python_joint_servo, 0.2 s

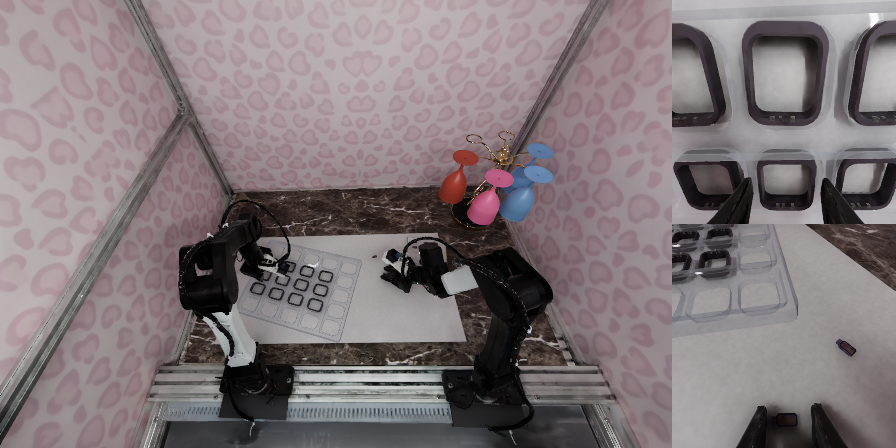R joints 19 110 37 30 -38 -30, 334 -73 15, 33 77 -54, 92 -39 0, 32. L joints 9 108 69 -52 2 115, 325 350 25, -2 -4 -100, -96 27 1, 48. Camera -117 36 887, 60 6 -79, 4 -100 -5
right.servo_j([0.335, 1.920, 0.652, 0.521, -0.664, -0.520])
right.gripper.move(0.032)
left.servo_j([0.162, 1.889, 1.211, -0.903, 0.032, 2.005])
left.gripper.move(0.048)

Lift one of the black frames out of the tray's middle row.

right.servo_j([0.337, 1.920, 0.654, 0.510, -0.666, -0.524])
right.gripper.move(0.030)
left.servo_j([0.162, 1.889, 1.212, -0.904, 0.032, 2.004])
